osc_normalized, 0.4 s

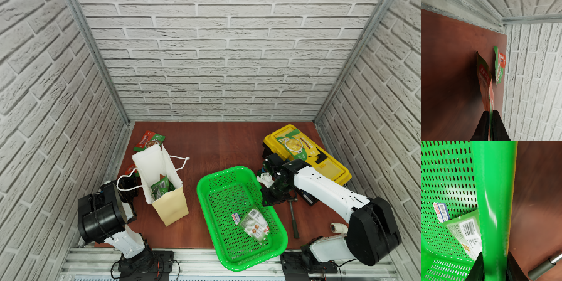R 197 -168 89, -8 19 -98, 33 -92 -21, 19. L 335 425 64, 93 11 -35, 35 1 94, 3. Camera -121 59 883, 63 1 -78, 1 -100 0

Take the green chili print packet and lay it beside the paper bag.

[0.000, 0.000, 0.000, 0.000, 0.000, 0.000, 0.73, 0.000, 0.000, 0.000, 0.000, 0.000, 0.000, 1.00]
